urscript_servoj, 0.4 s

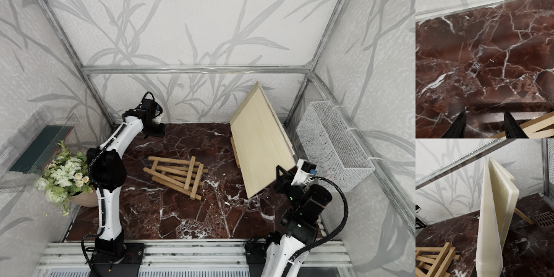R joints -35 23 27 -15 -45 15, 239 -328 270, 97 17 -15, 10 -91 -40, 8. L joints -11 127 120 -57 0 0, 523 201 156, 42 -8 -90, -20 -98 0, 44. Camera -119 -57 880, 64 0 -77, 0 -100 0
servoj([-0.6154, 0.4070, 0.4644, -0.2634, -0.7774, 0.2691]) # right
rq_move(233) # right
servoj([-0.1931, 2.2084, 2.0918, -1.0003, 0.0053, -0.0009]) # left
rq_move(137) # left

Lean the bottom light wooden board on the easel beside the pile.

servoj([-0.6163, 0.4080, 0.4299, -0.2351, -0.7773, 0.2675]) # right
rq_move(255) # right
rq_move(135) # left
